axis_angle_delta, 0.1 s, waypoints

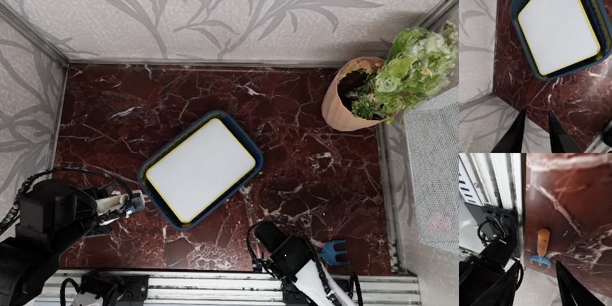R 98 -240 76, -20 -34 -92, 96 12 -25, 54. L 270 231 246, 47 -13 -87, -87 -24 -43, 29. Camera 252 -37 828, 20 0 -98, 2 -100 0

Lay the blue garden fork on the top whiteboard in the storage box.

right position: -0.3 -0.3 -3.6; rotation: 0.95 -0.21 -0.24 0.4; gripper: 5.4
left position: 0.0 0.0 0.0; rotation: 0.78 0.09 0.62 0.1; gripper: 2.9
